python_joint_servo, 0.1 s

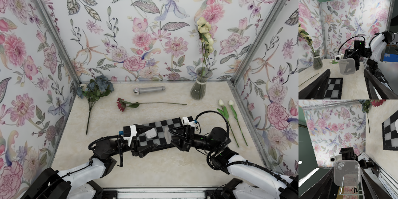R joints 33 61 21 43 -43 98, 203 -38 241, 25 97 3, -10 5 -99, 59. L joints -34 66 15 71 43 -13, 184 41 265, 20 -95 23, -98 -20 0, 77. Camera -123 48 880, 63 1 -78, 0 -100 -1
right.servo_j([0.575, 1.071, 0.362, 0.743, -0.747, 1.715])
right.gripper.move(0.059)
left.servo_j([-0.595, 1.158, 0.260, 1.234, 0.750, -0.228])
left.gripper.move(0.077)

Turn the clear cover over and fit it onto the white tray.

right.servo_j([0.609, 1.093, 0.370, 0.905, -0.717, 1.779])
right.gripper.move(0.055)
left.servo_j([-0.595, 1.158, 0.260, 1.234, 0.750, -0.226])
left.gripper.move(0.078)
